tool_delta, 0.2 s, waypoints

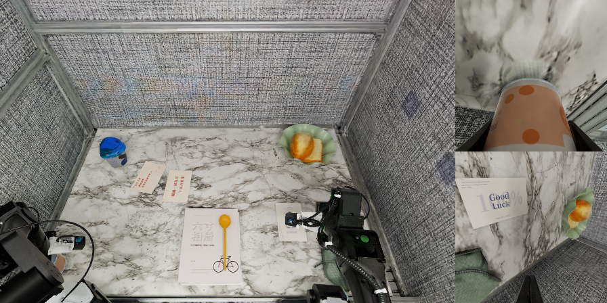R 270 715 351, 6 77 64, 6 -64 77, 0. L -551 835 256, -18 98 -10, 34 -4 -94, 74. Camera 888, 0 77 64, 100 0 0

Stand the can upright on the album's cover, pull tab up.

R500500500 L497498466503498498459
